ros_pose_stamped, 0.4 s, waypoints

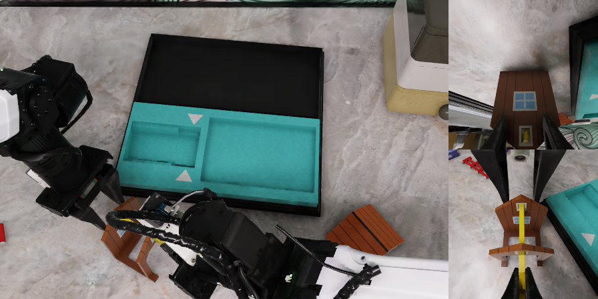R 188 71 93, 38 67 -64, 87 -49 1, 6. L 239 165 87, -22 -40 -89, 88 -48 0, 37. Camera -24 -11 731, 50 1 -87, 1 -100 -1
right_pose: {position: {x: 0.1879, y: 0.0712, z: 0.0929}, orientation: {x: -0.780, y: -0.459, z: -0.369, w: 0.213}}
right_gripper: {position: 0.0058}
left_pose: {position: {x: 0.2390, y: 0.1650, z: 0.0867}, orientation: {x: 0.837, y: 0.495, z: -0.200, w: 0.121}}
left_gripper: {position: 0.0371}

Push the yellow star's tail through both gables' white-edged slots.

right_gripper: {position: 0.0000}
left_pose: {position: {x: 0.2375, y: 0.1633, z: 0.0873}, orientation: {x: 0.835, y: 0.497, z: -0.204, w: 0.123}}
left_gripper: {position: 0.0363}
